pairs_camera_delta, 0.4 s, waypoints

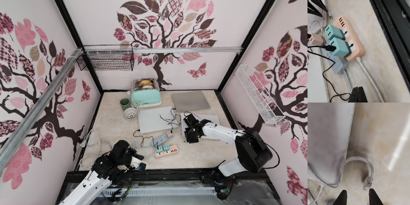R 238 255 876, -10 52 84, 14 85 -51, 30. L -70 327 739, 71 22 67, -23 97 -8, 0. Camera 883, -1 -64 -77

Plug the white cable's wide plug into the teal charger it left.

R: position x=+5 y=+25 z=+12 rotation rx=-3.6 ry=+1.3 rz=+0.2 grip=-1 | L: position x=+0 y=+0 z=+0 rotation rx=+0.1 ry=+0.0 rz=+0.0
